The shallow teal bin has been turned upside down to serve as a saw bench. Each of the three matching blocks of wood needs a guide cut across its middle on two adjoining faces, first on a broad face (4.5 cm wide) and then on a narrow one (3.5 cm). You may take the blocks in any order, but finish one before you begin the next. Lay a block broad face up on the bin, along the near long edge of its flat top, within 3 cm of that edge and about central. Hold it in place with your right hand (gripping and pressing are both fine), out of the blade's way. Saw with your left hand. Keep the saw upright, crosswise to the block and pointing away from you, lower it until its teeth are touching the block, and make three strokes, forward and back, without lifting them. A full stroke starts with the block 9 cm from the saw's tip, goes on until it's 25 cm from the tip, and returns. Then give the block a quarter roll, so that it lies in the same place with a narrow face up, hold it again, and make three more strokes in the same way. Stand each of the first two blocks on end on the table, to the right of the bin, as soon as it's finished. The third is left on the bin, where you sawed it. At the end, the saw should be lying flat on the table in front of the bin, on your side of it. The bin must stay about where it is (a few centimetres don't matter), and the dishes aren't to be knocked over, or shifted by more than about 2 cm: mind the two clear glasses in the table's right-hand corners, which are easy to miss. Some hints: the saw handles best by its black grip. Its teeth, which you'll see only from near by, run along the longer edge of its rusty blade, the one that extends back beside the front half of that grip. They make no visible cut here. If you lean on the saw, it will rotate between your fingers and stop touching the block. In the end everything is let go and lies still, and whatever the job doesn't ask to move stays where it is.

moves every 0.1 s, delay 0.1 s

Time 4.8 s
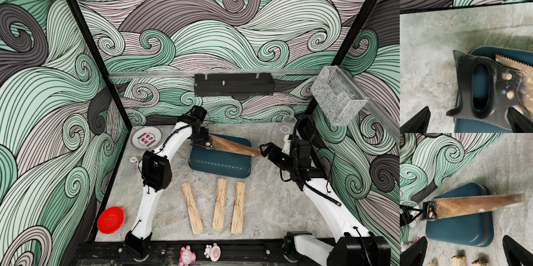C548 R574673374474554580577562483094 L490691415501589546600502493093

L499502498
L499502498
L499502498
L499502498
L499502498
L499502498
L499501499
hold
L499503500499500500460
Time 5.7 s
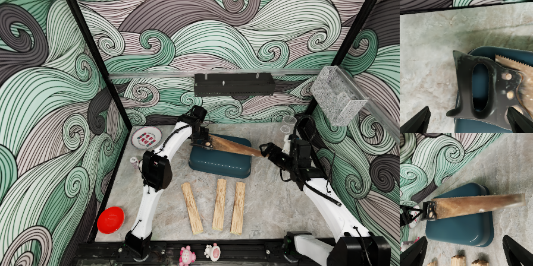C548 R574673374474554580577562483094 L490691415501589546600503493093

L499504501500500500460
L499505502500500500467
L498507503500499500487
L498507506501499500493
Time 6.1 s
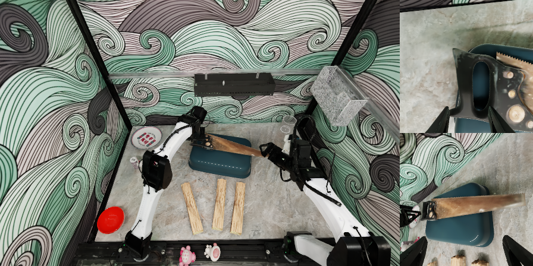C548 R574673374474554580577562483094 L490692414501589545600503493042

L497509508
L497514511
L497518512
L496518513
